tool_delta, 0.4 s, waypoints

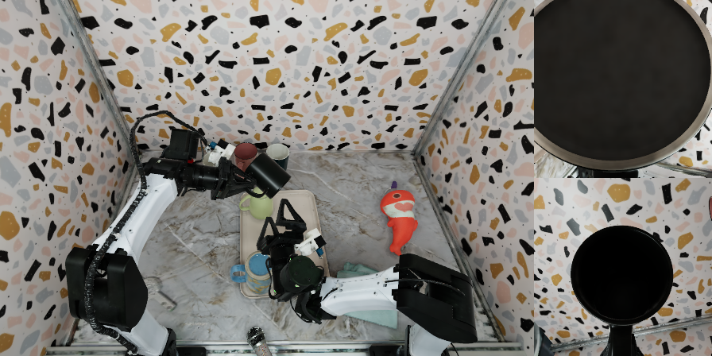R 32 614 401, -10 -12 99, -37 93 7, 94. L -35 582 468, 92 36 14, 37 -92 -8, 15. Camera 882, 1 77 64, 100 -1 0

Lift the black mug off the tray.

R500500509500500500501 L501498500501500499485
